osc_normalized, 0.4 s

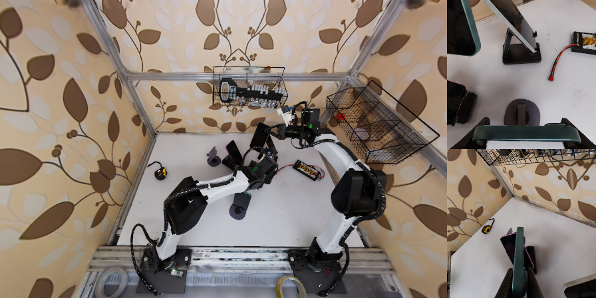R 495 -147 272, 45 83 -34, 68 -56 -47, 11. L 356 -124 137, 65 -36 -67, -50 -87 -1, 71. Camera -58 64 798, 64 1 -77, 1 -100 0

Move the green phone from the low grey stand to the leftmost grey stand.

[0.000, 0.000, 0.000, 0.000, 0.000, 0.000, 1.00, -0.016, 0.018, -0.060, 0.000, 0.003, 0.001, -0.21]
